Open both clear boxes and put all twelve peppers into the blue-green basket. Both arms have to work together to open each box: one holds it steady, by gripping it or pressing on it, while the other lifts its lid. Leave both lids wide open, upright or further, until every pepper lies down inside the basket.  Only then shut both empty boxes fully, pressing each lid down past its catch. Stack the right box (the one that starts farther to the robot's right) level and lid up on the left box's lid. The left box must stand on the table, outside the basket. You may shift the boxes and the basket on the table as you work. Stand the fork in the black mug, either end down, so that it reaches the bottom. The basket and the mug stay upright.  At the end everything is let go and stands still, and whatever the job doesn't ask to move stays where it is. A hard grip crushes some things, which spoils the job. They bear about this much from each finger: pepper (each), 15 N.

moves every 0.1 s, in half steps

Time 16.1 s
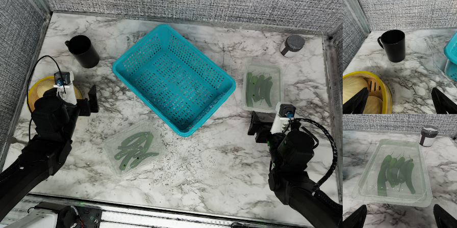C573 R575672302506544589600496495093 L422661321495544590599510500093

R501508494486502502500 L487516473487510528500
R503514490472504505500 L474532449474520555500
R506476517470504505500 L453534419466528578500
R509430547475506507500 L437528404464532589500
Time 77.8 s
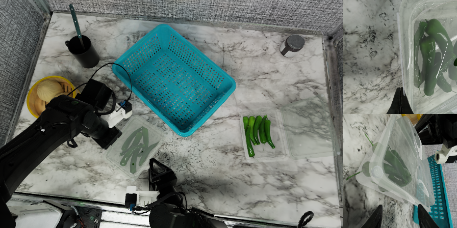C573 R480677261453539579515415550048 L450680282519598491574480436000

R453404507515494545500 L532496466484504486500
R456408507513494543500 L534496466484506484500
R458414505512494539500 L534496466484504484500
R462420502510494537500 L531496468484504486500
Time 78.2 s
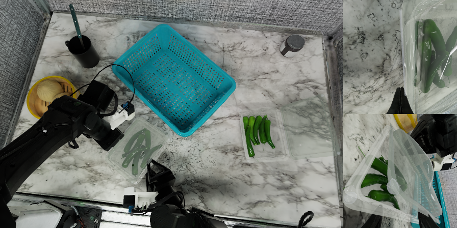C573 R478675261449535579517414549048 L452679280522597489573476435000

R468426506510498533500 L514498480489500491500
R471426507510500533500 L514498480489500491500
R471426507510500533500 L514498480489500491500
R473426509510500533500 L514498480489500491500
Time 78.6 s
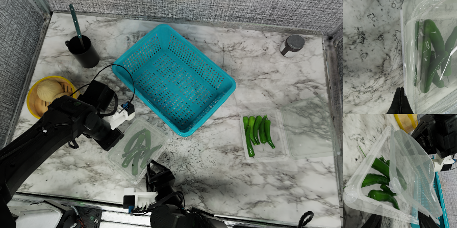C573 R478675261449535579516414549048 L452679280522597489573476435000

R478446504502500522500 L509498487489498491500
R484464502495500511500 L503500494489494491500
R486466498490500503500 L498500500489492491500
R488462497488502501500 L489502507491488495500
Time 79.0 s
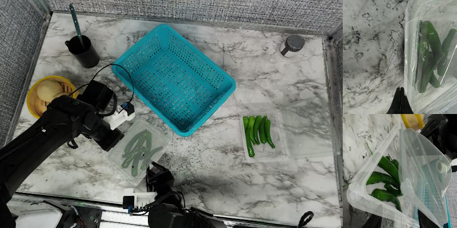C573 R478677260450541576510415552048 L453679279526596486572471437000

R492458499486504500500 L485504512494490499500
R496462498486504498500 L488504515498494502500
R498468496485504494500 L490506515
R502472496483504492500 L490506519502496504500
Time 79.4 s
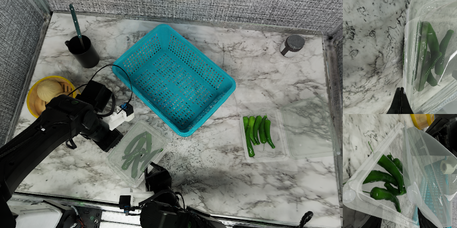C573 R478676259454551573503419559048 L453678277528595483573468439000

R504476496483504488500 L488506521502496504500
R507480493482504486500 L487506524505496506500
R509482493480504484500 L488504521505496506500
R511484491480504482500 L490500521507498505500
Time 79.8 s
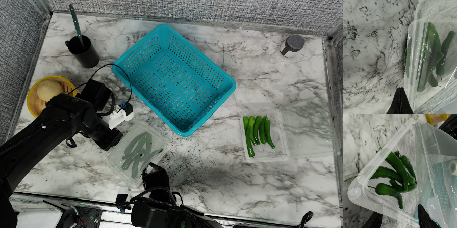C573 R478676258460562568494424565048 L453679278528594483573467440000

R513482490480504480500 L492500517506498503500
R513482490479504478500 L493502511504498504500
R509482491479504478500 L495504507
R507486493479506478500 L498502502
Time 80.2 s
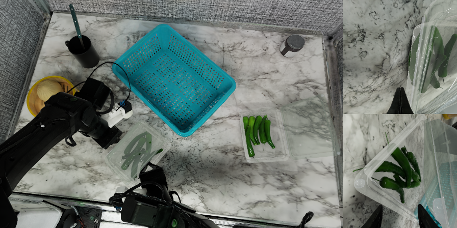C573 R479674257470574560484434573048 L452679280527595485574470440000

R506492495482506480500
R506496497484506480500
R510484499488504485540
R510468499493504491540
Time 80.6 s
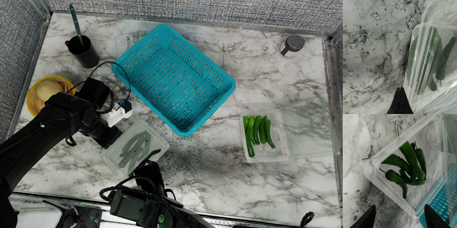C573 R478674257478581554478442578067 L452679280526595486574470440000

R504450502498504498525
R497434506500504504505
R483422512503504510500
R476416517504504514500
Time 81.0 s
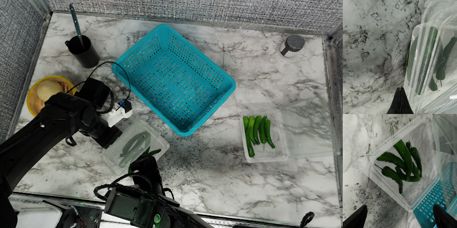C573 R478667257481583553477444580091 L452679280526595486574470440000

R481432514506504513500
R491454509505504511500
R500472504503504508500
R500474504503504508500
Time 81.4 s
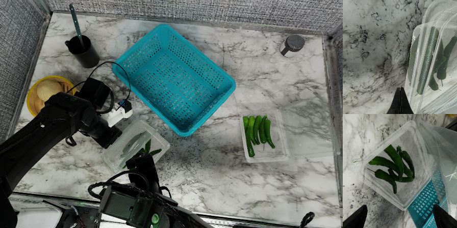C573 R476664258480582553478443579091 L452679280526595486574470440000

R498474504503502508500
R496472504505502509500
R494472505505502509500
R494474505503502508500
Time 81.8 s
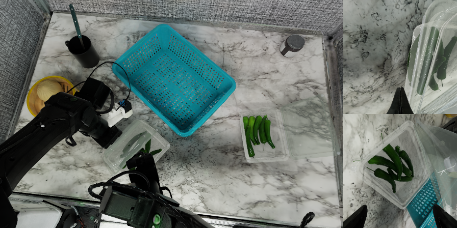C573 R476662258479582553479443579091 L452679280526595486574470440000

R496482504503502506500
R496490502
R498494502
R498496502
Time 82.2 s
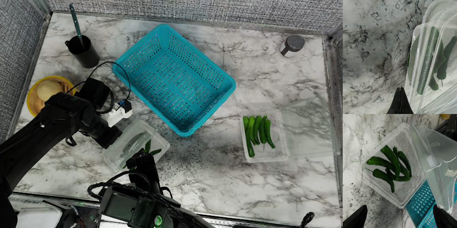C573 R476661258478581554481442579091 L451679280526595486574470440000

R498496502
R498496502
R496498502
R496498502
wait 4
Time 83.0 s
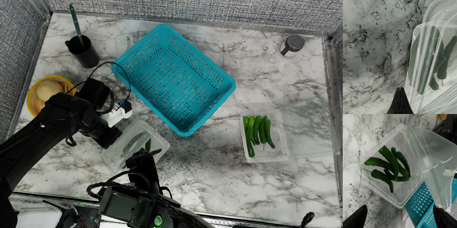C573 R476660259477581555481441579091 L451679280526595485574470440000

R491496507500516516460
R484492516500530532460
R482492522498538540460
R489498523499542542460
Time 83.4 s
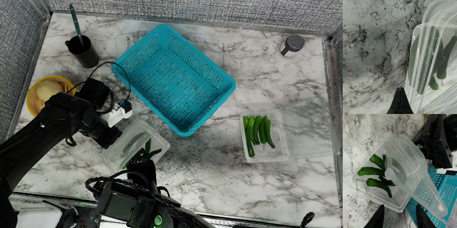C573 R473658261473577558500440580033 L452679280527595485574470440000

R496504523497542543460
R500510520495542541477
R500506520495542543500
R498504520495542545500
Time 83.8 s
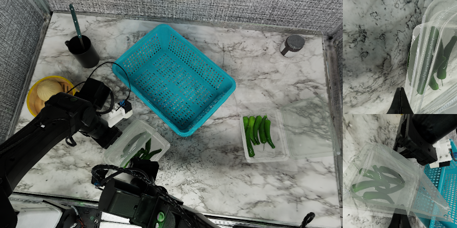C573 R471657264469572563528444578000 L452679280527595485574470440000

R502504520495542545500
R504504520495540543500
R506506519496534537500
R506506519495528531500
